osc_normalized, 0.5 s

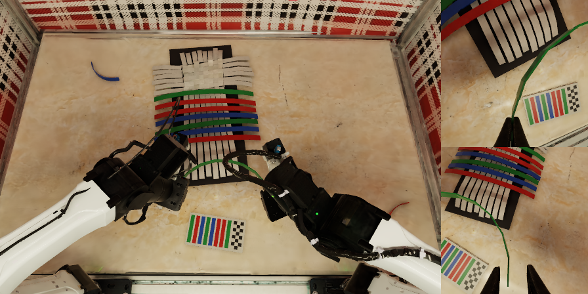R 218 -110 164, 58 24 -78, 39 -92 1, 31. L 218 102 123, 26 -22 -94, -38 -92 11, 1. Camera -2 8 859, 40 -1 -92, -1 -100 1

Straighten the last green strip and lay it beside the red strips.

[0.000, 0.000, 0.000, 0.000, 0.000, 0.000, 0.36, -0.004, -0.003, 0.000, 0.000, 0.000, 0.000, 1.00]
